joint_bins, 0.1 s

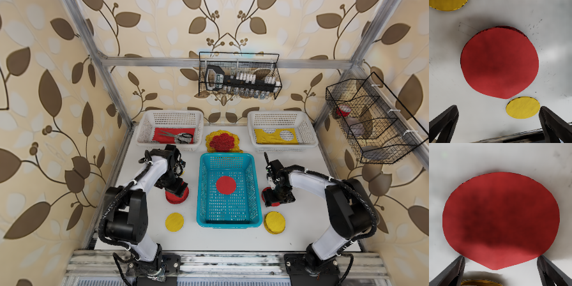R joints 20 99 54 -48 0 10, 243 -213 13, -6 -1 -100, 18 -98 0, 81. L joints -10 95 69 -67 -1 14, 274 259 85, -5 2 -100, -42 -91 0, 92. Camera -99 76 900, 62 -1 -79, -1 -100 0

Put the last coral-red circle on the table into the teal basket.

128 128 128 128 128 128 202 128 128 128 128 128 128 255
